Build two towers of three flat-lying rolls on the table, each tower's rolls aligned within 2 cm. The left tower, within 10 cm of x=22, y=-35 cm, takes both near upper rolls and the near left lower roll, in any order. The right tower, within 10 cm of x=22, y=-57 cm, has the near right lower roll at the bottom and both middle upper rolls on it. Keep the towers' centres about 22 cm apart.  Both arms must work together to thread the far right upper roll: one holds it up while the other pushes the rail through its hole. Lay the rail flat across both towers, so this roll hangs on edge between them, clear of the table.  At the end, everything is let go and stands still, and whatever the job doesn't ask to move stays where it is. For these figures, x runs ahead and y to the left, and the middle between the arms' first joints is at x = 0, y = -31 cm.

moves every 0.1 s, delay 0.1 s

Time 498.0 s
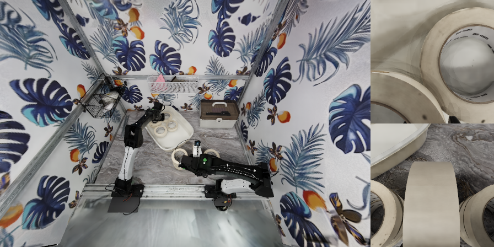C550 R517681336501572570600499500036 L440713442498585552600499504027

L499497503
L500496503
L500496502
L500496502
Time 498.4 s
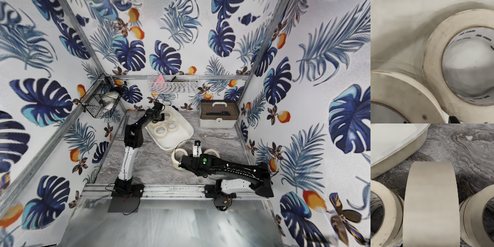C550 R517681336501572570600499500036 L439713442497585553600500505027

L500497501
L501497501
L500497501
L501497501
hold
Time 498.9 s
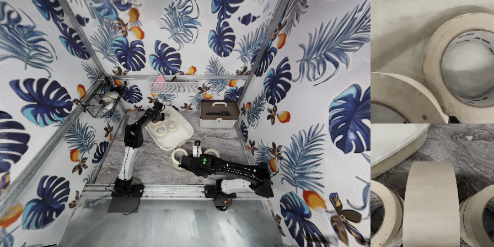C550 R517681336501572570600499500036 L440713443497585553600500506027

hold
L500502499
L500502498
L500502499
L500502499
L500502498
L500502499
L500502499
L500502499
L500505499
L500507499
L500507499500500500522
L500507499500500500522
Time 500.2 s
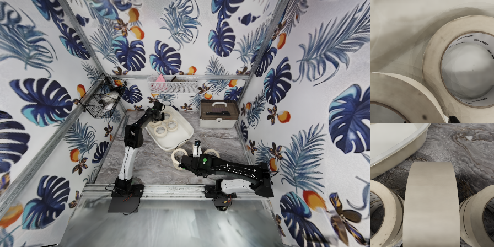C550 R517681336501572570600499500036 L440713443497584554600500506027

L500505500500500500519
L500504499
L500504498
L499504498
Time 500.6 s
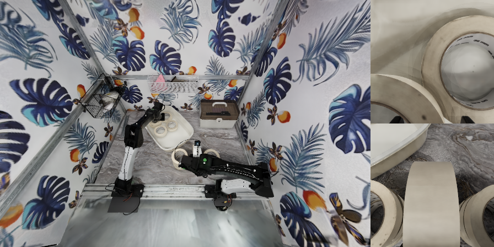C550 R517681336501572570600499500036 L440713443497584554600500506047

L500495495
L500485493
L501463486
L501442479501500500500
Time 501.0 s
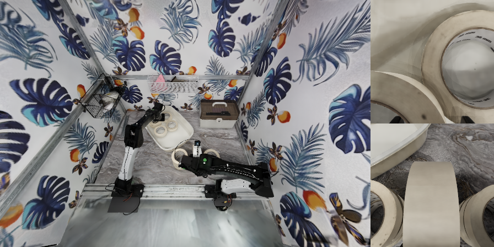C550 R517681336501572570600499500036 L440714442497585553600500505047

L501419474503499500500
L501425481505499499500
L500420480507498499500
L492431476505497499500
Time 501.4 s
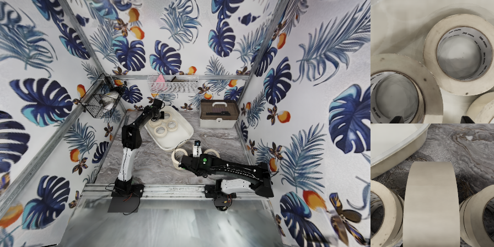C550 R517681336501572570600499500036 L441700437497584554600501505047

L486436469504497499500
L475452467504497499500
L467470466504497499500
L465485471505497500500
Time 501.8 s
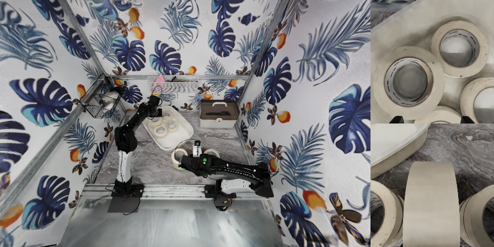C550 R517681336501572570600499500036 L438686428496583555600501506047

L461492479507498499500
L461493484508499499500
L463490485509500498500
L475483492510501498500
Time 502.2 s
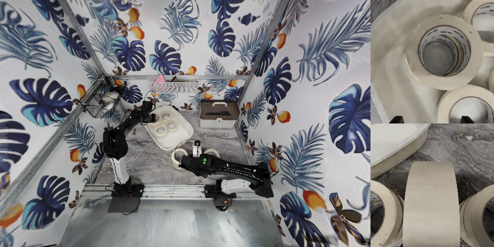C550 R517681336501572570600499500036 L425691418492584553599503510047

L476483492510502498506
L475487489510502498506
L468493483508502498500
L474489488508502498500
